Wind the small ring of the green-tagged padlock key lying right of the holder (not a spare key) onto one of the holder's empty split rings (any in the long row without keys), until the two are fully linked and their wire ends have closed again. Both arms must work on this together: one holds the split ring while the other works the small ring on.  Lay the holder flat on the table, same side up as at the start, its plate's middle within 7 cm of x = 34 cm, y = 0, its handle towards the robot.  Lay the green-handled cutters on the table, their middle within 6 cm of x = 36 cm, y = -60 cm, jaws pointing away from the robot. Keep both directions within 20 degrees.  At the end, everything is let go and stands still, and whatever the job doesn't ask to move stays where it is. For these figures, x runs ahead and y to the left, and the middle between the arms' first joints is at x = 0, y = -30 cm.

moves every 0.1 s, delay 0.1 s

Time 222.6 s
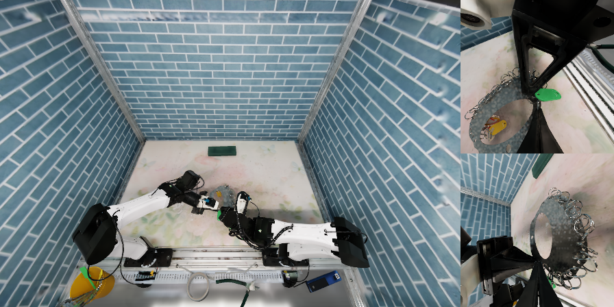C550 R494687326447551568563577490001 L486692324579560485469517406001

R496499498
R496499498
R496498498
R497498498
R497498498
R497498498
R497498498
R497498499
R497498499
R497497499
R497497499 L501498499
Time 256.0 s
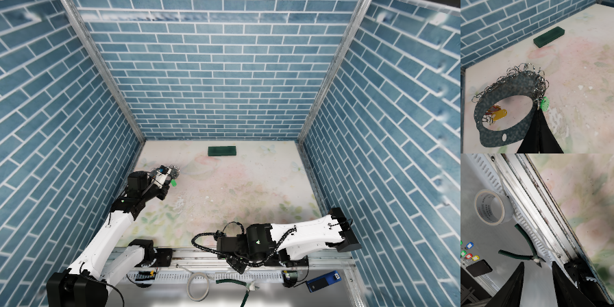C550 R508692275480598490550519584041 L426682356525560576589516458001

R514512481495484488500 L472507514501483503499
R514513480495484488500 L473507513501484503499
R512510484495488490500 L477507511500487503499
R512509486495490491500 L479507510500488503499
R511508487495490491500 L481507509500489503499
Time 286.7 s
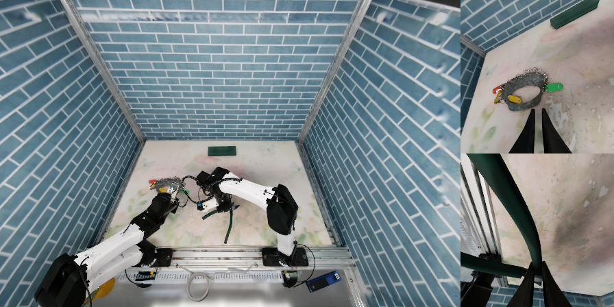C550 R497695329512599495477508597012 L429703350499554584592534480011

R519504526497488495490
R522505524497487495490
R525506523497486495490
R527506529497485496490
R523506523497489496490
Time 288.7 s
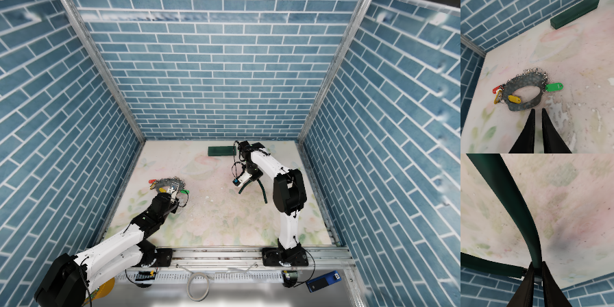C550 R534702372515599503442506581012 L429703350499554584592534480011

R529526507495492497490
R526528504496492497490
R522529501496493497490
R522531498496493497490
R522529499496495497490
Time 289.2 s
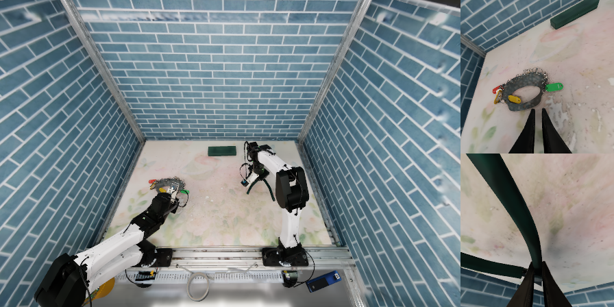C550 R544710377515599503437507578012 L429703350499554584592534480011

R520526498496496497490
R513520497496496497490
R508520494496496497490
R505520491496497497490
R505521489495498497490
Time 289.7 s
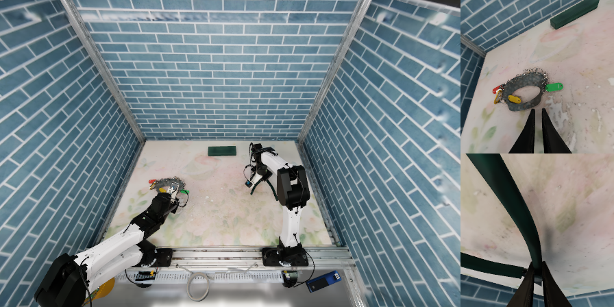C550 R548715379515599505435506576012 L429703350499554584592534480011

R505519489495499497490
R505519490495499497490
R505519489495499497490
R505519489495499497490
R505518488495499497490
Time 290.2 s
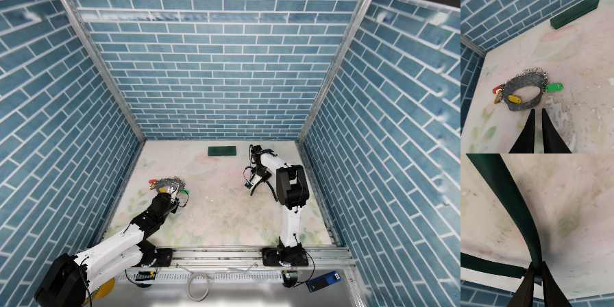C550 R548718379515599505435506576012 L429703350499554584592534480011

R505515488495499497490
R505513488495499497490
R505512488495499497490
R506512488494499497490
R506512487494499497490
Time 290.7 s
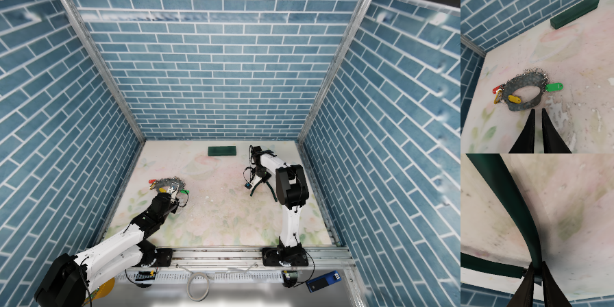C550 R548720379515599505435506576012 L429703350499554584592534480011

R505510489495499497490
R504505491496499497490
R503501496
R502499498
R501500498
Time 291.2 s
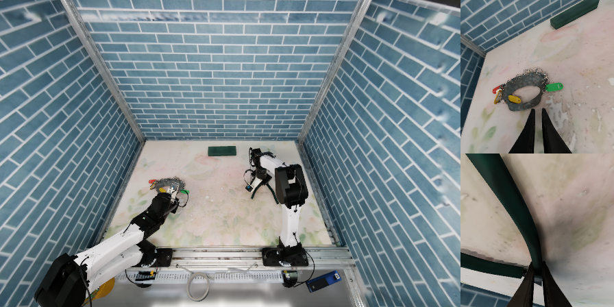C550 R549722377517598501434511575012 L429703350499554584592534480011

hold
hold
hold
R499499501500500500518
R499499501501500500518
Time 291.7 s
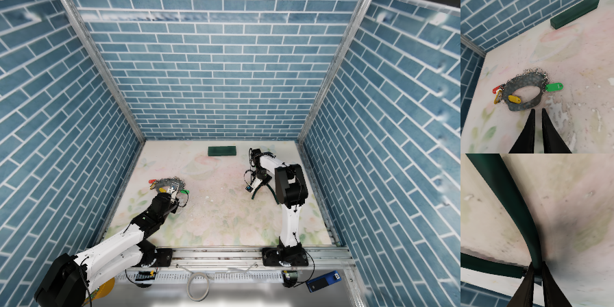C550 R549722376518598500434512574014 L429703350499554584592534480011

R499499501501500501516
R499499502
R498499502
R498499502
R496490502
R495481502
R492465502
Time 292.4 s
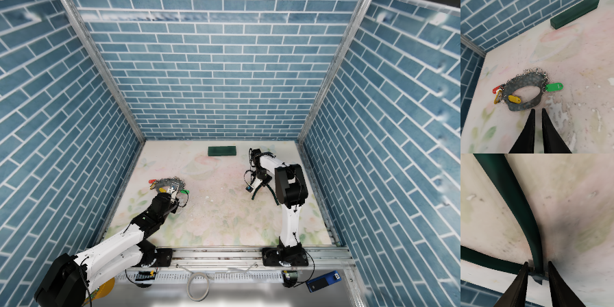C550 R549722376519598499434513574030 L429703350499554584592534480011

R491451501
R490442498
R488438493
R491455490
R495473488
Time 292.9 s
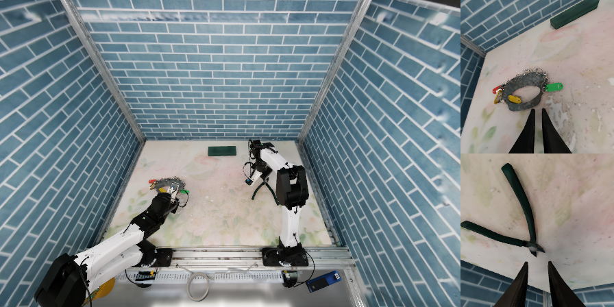C550 R546704380517598503433510574030 L429703350499554584592534480011

R498488488497502500500
R498493491
R497493495
R497493498
R497493499
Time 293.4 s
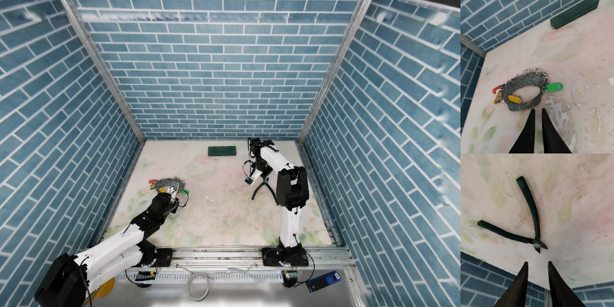C550 R547703377519598499434513574030 L429703350499554584592534480011

R497493500
R498494500
R499496500
hold
hold
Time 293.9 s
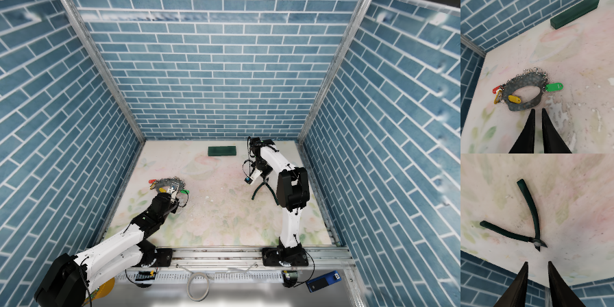C550 R546701376518598500435512575030 L429703350499554584592534480011

hold
hold
hold
hold
hold
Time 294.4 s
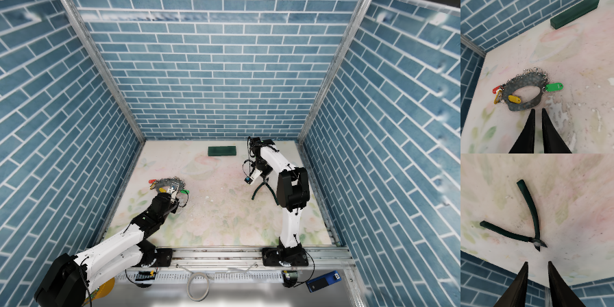C550 R546701376518598500435512575030 L429703350499554584592534480011

hold
hold
hold
hold
hold
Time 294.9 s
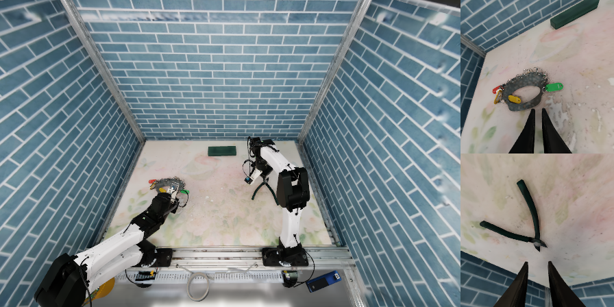C550 R546701376518598500435512575030 L429703350499554584592534480011

hold
hold
hold
hold
hold
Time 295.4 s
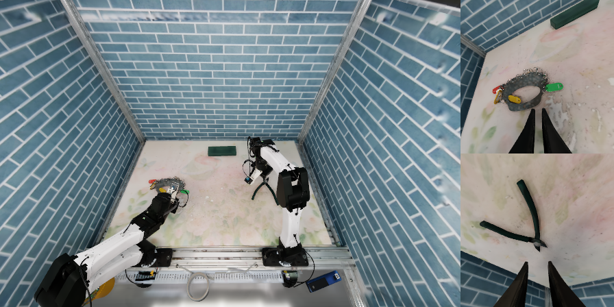C550 R546701376518598500435512575030 L429703350499554584592534480011

done
